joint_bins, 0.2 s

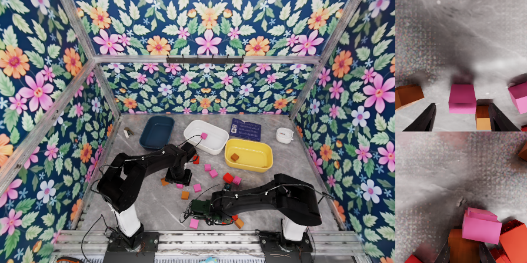R joints 79 102 57 -49 24 104, 123 -54 21, 37 -16 -92, -41 -91 -1, 31. L joints -34 99 62 -53 0 -24, 242 135 41, -1 1 -100, -21 -98 0, 68. Camera -152 50 875, 65 0 -76, 0 -100 0

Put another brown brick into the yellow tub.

128 128 128 128 128 127 0 128 131 125 134 128 128 183
